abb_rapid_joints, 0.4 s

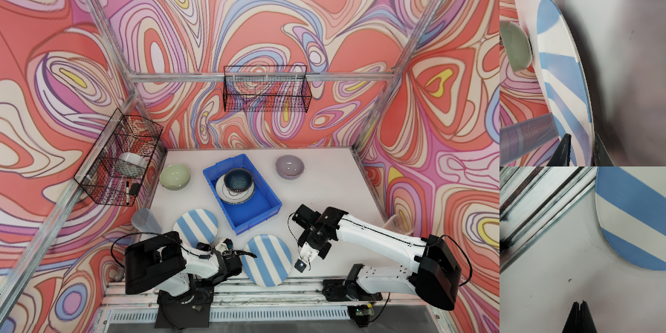R joints 48 73 47 -64 -5 -93, 117 -152 85, -6 7 -100, 65 76 1, 0. L joints -68 83 14 -38 -58 -17, 163 273 25, 73 45 -52, -45 -25 -86, 20. Camera -128 66 890, 64 0 -77, -1 -100 -1
T_ROB_R: MoveAbsJ [47.7,72.9,46.8,-63.7,-5.0,-92.6], vmax, fine, tool0;
T_ROB_R: g_MoveTo 0.0;
T_ROB_L: MoveAbsJ [-68.3,82.7,14.5,-37.6,-58.3,-17.4], vmax, fine, tool0;
T_ROB_L: g_MoveTo 19.7;

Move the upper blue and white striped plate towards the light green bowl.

T_ROB_R: MoveAbsJ [48.0,87.6,55.3,-58.0,-5.5,-92.3], vmax, fine, tool0;
T_ROB_L: MoveAbsJ [-80.8,86.0,21.8,-57.8,-52.9,-37.8], vmax, fine, tool0;
